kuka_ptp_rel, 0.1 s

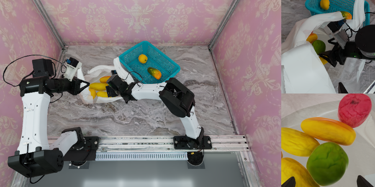R joints 59 119 79 -6 17 31, 315 133 75, 58 43 -69, 42 -89 -19, 82. L joints 11 56 64 -67 39 28, 228 239 260, 51 -54 -67, -54 -81 25, 27. Camera -164 -15 872, 48 -1 -88, -1 -100 1

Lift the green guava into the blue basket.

R: PTP_REL {A1 -0.18, A2 0.86, A3 0.43, A4 0.53, A5 -0.08, A6 -0.18}
R: GRIP(82.7)
L: GRIP(17.8)
